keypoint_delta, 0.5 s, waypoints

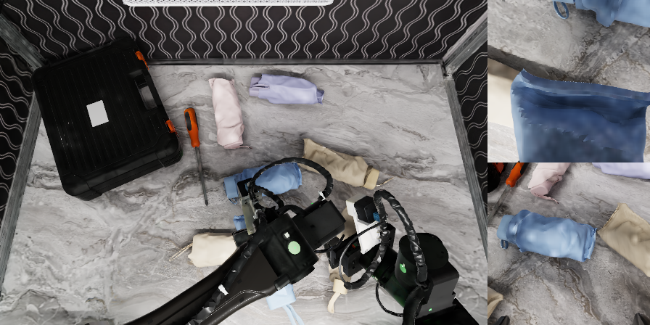R 177 604 84, -45 56 70, 87 11 47, 78. L 27 636 56, -12 97 20, 93 5 35, 55. Camera 754, 0 95 32, 100 0 0

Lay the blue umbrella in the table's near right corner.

R453465471492526450478514487 L457480524450496493533502506
